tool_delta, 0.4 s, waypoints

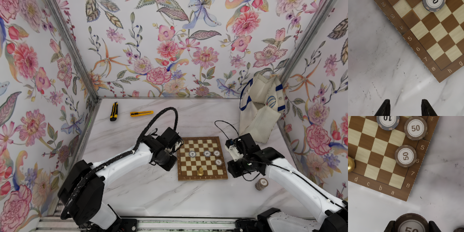R 264 780 343, -12 95 29, 93 1 37, 38. L -28 780 372, 18 96 23, 80 -1 -60, 36. Camera 888, 0 77 64, 100 0 0

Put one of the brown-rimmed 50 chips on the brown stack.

R438583466480498560489 L565622535490499540499
